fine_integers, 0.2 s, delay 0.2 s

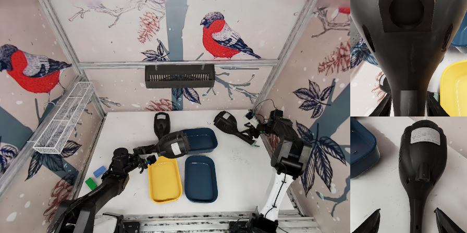R 504 -387 112, 47 59 -66, 78 -62 1, 72. L 323 151 178, 66 -72 -22, -60 -33 -73, 44. Camera -93 43 896, 67 0 -74, -1 -100 0
50433,-38716,11218,-23173,-11263,-10574,7229,32251,15139,17849,-16386,18142,-19495,4419

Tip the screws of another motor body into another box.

50432,-38716,11221,-23173,-11267,-10582,7262,27299,9097,18345,-10139,21912,-21992,0
